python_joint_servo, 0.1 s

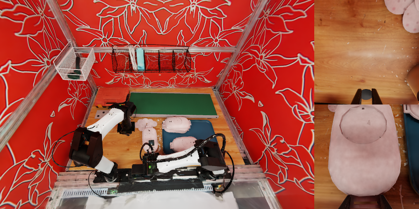R joints 92 115 78 -51 44 89, 103 73 65, 68 6 -73, 6 -100 -4, 37. L joints -20 87 62 -68 0 -23, 227 221 92, -4 1 -100, 6 -100 -1, 16. Camera -150 61 856, 63 -4 -78, -3 -100 2
right.servo_j([1.611, 2.000, 1.368, -0.896, 0.761, 1.558])
right.gripper.move(0.037)
left.servo_j([-0.347, 1.513, 1.087, -1.193, 0.001, -0.404])
left.gripper.move(0.016)

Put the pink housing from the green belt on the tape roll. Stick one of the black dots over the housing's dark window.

right.servo_j([1.635, 1.999, 1.359, -0.929, 0.777, 1.578])
right.gripper.move(0.024)
left.servo_j([-0.373, 1.454, 1.096, -1.218, -0.001, -0.459])
left.gripper.move(0.011)
